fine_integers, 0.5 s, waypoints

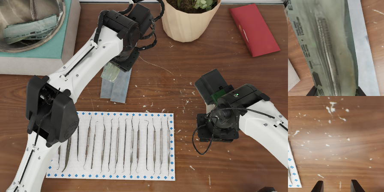R 205 -198 88, -1 1 -100, -3 -100 -1, 36. L 448 74 90, 25 21 -94, -44 -84 -31, 45. Camera -2 -1 850, 40 -1 -92, -1 -100 1
20488,-19834,8769,-31360,436,154,3558,44791,7426,8982,-27654,7142,-2814,4469

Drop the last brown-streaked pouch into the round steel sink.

20493,-19850,8796,-31372,435,157,3564,45312,7604,16330,-23855,11668,-4195,0
